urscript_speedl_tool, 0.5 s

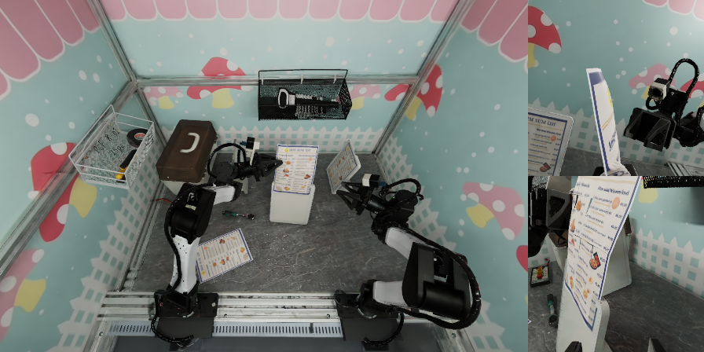R 282 632 447, -83 0 56, 56 2 83, 37. L 55 572 521, 96 -29 3, -5 -25 -97, 8. Camera 881, 0 78 62, 100 0 0

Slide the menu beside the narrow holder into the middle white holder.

speedl(in_tool([0.000, 0.000, 0.000, 0.00, 0.00, 0.00]), a=5) # right
rq_move(152) # right
speedl(in_tool([0.001, 0.001, 0.000, 0.00, 0.00, 0.00]), a=5) # left
rq_move(241) # left
